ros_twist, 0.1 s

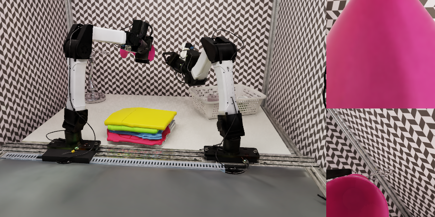R 457 -21 299, 66 69 29, 70 -43 -58, 37. L 475 80 314, 92 -11 -37, 36 -14 92, 83. Camera -955 -148 541, 93 10 -34, 10 -99 0

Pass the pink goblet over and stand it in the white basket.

right_twist: {linear: {x: 0.000, y: 0.000, z: 0.000}, angular: {x: 0.00, y: 0.00, z: 0.00}}
right_gripper: {position: 0.037}
left_twist: {linear: {x: -0.016, y: -0.015, z: 0.019}, angular: {x: -0.17, y: 0.00, z: -0.06}}
left_gripper: {position: 0.078}
